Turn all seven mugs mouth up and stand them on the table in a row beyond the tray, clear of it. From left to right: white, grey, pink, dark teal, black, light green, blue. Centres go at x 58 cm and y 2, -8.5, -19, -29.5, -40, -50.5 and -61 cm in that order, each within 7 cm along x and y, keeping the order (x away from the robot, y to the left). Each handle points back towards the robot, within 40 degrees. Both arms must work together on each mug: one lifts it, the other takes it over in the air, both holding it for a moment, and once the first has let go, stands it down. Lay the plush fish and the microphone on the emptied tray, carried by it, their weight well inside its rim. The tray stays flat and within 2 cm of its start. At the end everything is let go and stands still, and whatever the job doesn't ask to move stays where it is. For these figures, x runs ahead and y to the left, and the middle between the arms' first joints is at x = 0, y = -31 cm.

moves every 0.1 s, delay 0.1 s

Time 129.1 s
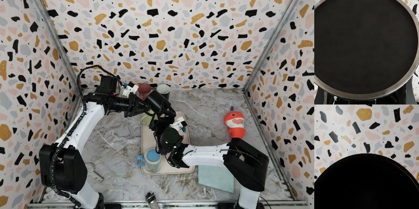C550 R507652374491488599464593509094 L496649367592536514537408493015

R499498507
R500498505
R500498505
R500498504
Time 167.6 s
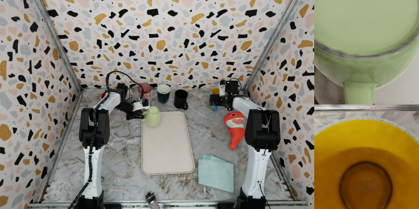C550 R598702428498574567600501502094 L484703398566575505507500400012

R495460487507502505500 L510441490495498492490
R495470490506502505500 L510456489493498492490
R492469492508503510500 L514459487490496490490
R488468490509504513500 L518460486487494487490
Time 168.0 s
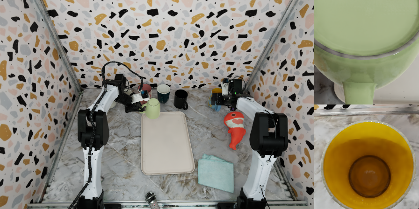C550 R596696422495573568600505501094 L485691398566575506509500400012

R482466485511506518500 L524458487484492485490
R478459487514507521500 L528456487483491482490
R476455490516508524500 L531457487481489479490
R471455491517508526500 L532463487479488478490
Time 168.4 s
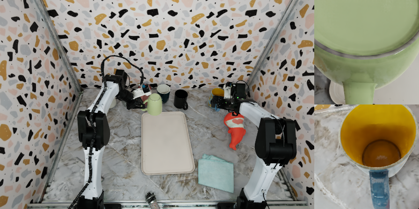C550 R592692412488571570597522494094 L489683397570572505519488403012

R469457491518508528500 L532464487478487477490
R468459491518509529500 L533462488479487476490
R467459491518509529500 L534463489480487475490
R467456492518509529500 L535465491480487475490
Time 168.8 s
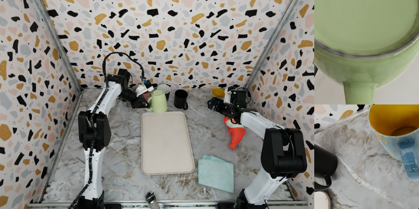C550 R583688404479562575590543489094 L494679395576565503531469410012

R466455492519509529500 L535467493480487474490
R467454492519510530500 L534468495481487474490
R468455492519510530500 L532468496482487474490
R469454492519511530500 L532466498483488475490
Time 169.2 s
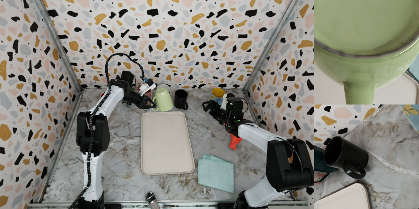C550 R572684396470550581574565487094 L502676392583556505541447426012

R471454492519512530500 L531464499484489475490
R472453492519513530500 L530463499485490475490
R474453492519513531500 L528464498486491475490
R476453492519514532500 L527464498487491475490
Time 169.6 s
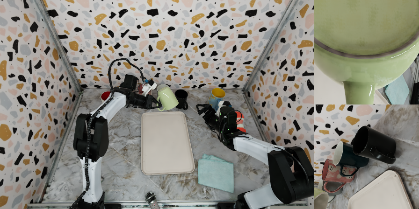C550 R558680387465535587552584487094 L510674391589544511544425450012

R477453492519515532500 L526464498488492476490
R477453492518515533500 L526463498489492476490
R479453493518515533500 L525462498491492477490
R483456495517515532500 L523462498493492478490
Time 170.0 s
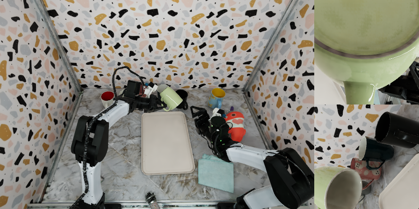C550 R547675381466519592529595491094 L517673389593534517537411474012

R492464499515514526500 L516463501498495482490
R495471501512513523500 L513464503501494484490
R497474501511512521500 L510465504503494486490
R495475500511510520500 L509469502503494487490
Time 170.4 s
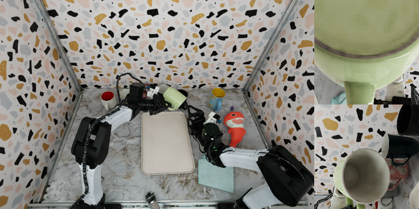C550 R542670379472506596510599497094 L521670389594526521528405489012

R495478499510508517500 L509471500505496489490
R498479501509508515500 L507471500506497490490
R499480501508508514500 L506470501507497490490
R497481501508507513500 L505470501508497491490
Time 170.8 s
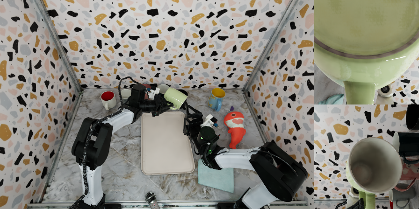C550 R539669378476499597499600500094 L524670389594523524524403498012

R495482501508506513500 L505471500509498491490
R495482502508506513500 L506471499509498491490
R497480502508506512500 L505472499509498491490
R499479503507505510500 L504472499510499492490
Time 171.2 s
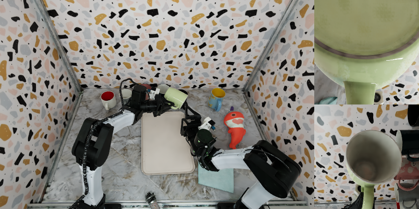C550 R537670377479497598494600502094 L525670389594522526522402503012

R500478505507504509500 L502472500512500493490
R500480505507503508500 L501471500513500494490
R500480505507503507500 L501472500513500494490
R499481505506503507500 L501472499513501494490
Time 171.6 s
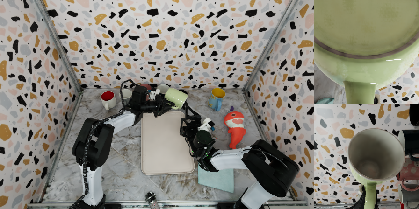C550 R537668377480495598491599504094 L525669389594521527521402504012

R499484504505502505500 L501473500513501494490
R500489502504501504500 L502477500512501495490
R500495501 L502484500509501496490
L502490500507501497490
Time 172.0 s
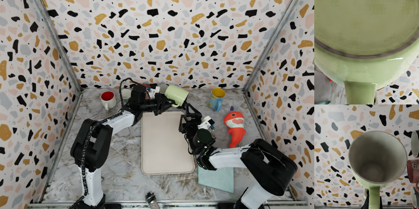C550 R537664378483489598486599509094 L525664389595516529517402497012

L501494500504501498490
L501497500
hold
hold
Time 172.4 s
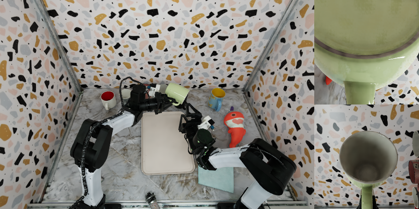C550 R537664378483488598486599509094 L525662389595513529515401493012

L500502500
L500503500
L500503501
L500503501
L500503501
L500503501
L500502501
L500502501
L500503501
L500502501
L500502501
L500502501
R498501510499500501500 L500502501
R497500520
